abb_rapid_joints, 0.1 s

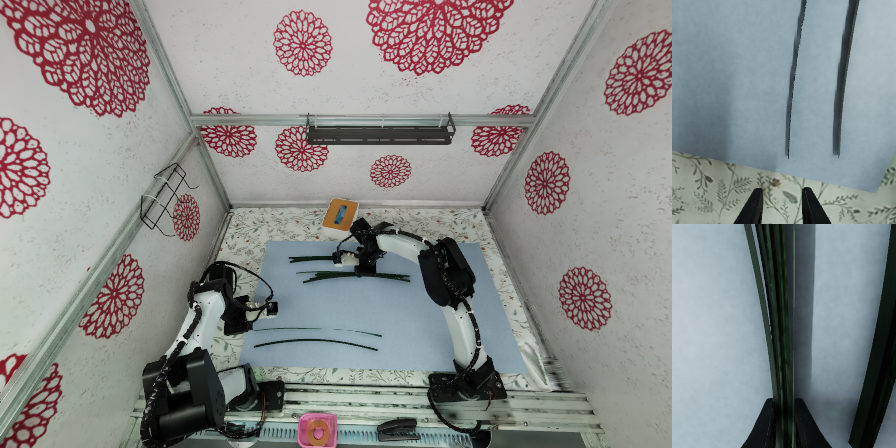R joints 31 127 96 -52 -11 -52, 369 -39 27, 4 23 -97, 100 -9 1, 12. L joints 12 69 41 -59 9 95, 184 315 73, 11 -15 -98, -99 -11 -9, 27. Camera -155 46 901, 66 -1 -75, -4 -100 -2
T_ROB_R: MoveAbsJ [31.1,126.6,95.6,-52.4,-10.7,-51.7], vmax, fine, tool0;
T_ROB_R: g_MoveTo 11.7;
T_ROB_L: MoveAbsJ [12.4,68.6,41.0,-58.9,9.3,95.1], vmax, fine, tool0;
T_ROB_L: g_MoveTo 26.9;

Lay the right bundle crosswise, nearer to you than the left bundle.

T_ROB_R: MoveAbsJ [31.0,127.6,95.1,-51.9,-12.7,-53.0], vmax, fine, tool0;
T_ROB_R: g_MoveTo 8.4;
T_ROB_L: g_MoveTo 27.1;
